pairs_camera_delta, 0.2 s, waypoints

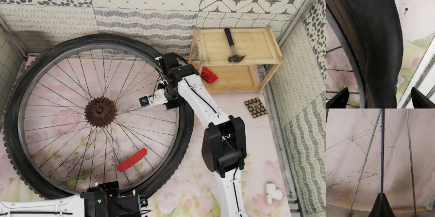R 12 -27 912, -20 29 94, -31 -92 22, 3. L -164 311 760, -4 26 97, 16 96 -25, 92. Camera 881, 4 -47 -88

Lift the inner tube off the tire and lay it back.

R: position x=-2 y=+1 z=-3 rotation rx=-1.0 ry=-0.9 rz=-0.2 grip=-3 | L: position x=+1 y=-1 z=-2 rotation rx=+0.0 ry=+0.6 rz=-0.4 grip=+1
